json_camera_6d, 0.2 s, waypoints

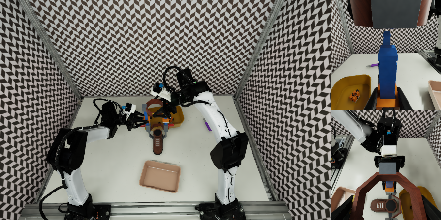R -44 -12 753, -86 32 40, 0 -78 62, 84. L -98 48 837, 100 0 -1, 0 79 -62, 25. Camera 892, -1 -63 -77
{"right": {"position": [-0.044, -0.012, 0.753], "rotation": [-0.513, -0.533, -0.673, -0.004, -0.782, 0.623], "gripper": 0.084}, "left": {"position": [-0.098, 0.048, 0.837], "rotation": [-0.007, -0.616, -0.788, -0.003, 0.788, -0.616], "gripper": 0.025}}

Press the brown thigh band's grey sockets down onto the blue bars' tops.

{"right": {"position": [-0.043, -0.009, 0.764], "rotation": [-0.512, -0.533, -0.674, 0.003, -0.785, 0.619], "gripper": 0.043}, "left": {"position": [-0.098, 0.048, 0.837], "rotation": [-0.007, -0.616, -0.788, -0.003, 0.788, -0.616], "gripper": 0.000}}
